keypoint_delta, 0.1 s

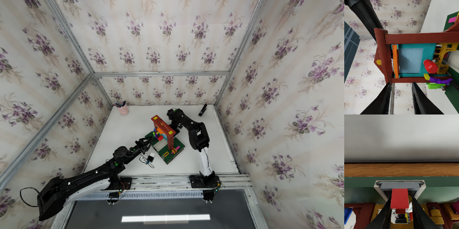R -17 807 446, -28 92 -27, 67 -1 -74, 31. L -136 649 336, 74 -1 67, -1 100 3, 36. Camera 883, 0 76 65, 100 0 0

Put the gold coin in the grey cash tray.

R499500500519500479478501525 L500500500500504500500495500
